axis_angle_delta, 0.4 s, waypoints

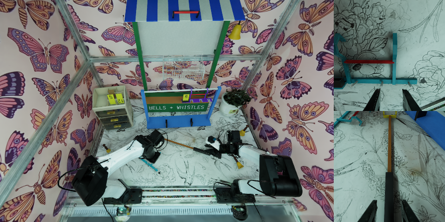R 250 -185 69, 28 76 -59, 94 -34 1, 30. L 193 153 81, 12 -5 -99, -57 -82 -3, 26. Camera -115 62 903, 63 0 -78, -1 -100 -1

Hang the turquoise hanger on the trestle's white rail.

right position: 0.0 0.0 0.0; gripper: 3.0
left position: -1.0 -0.4 -2.3; rotation: 0.30 0.95 -0.08 5.0; gripper: 2.6
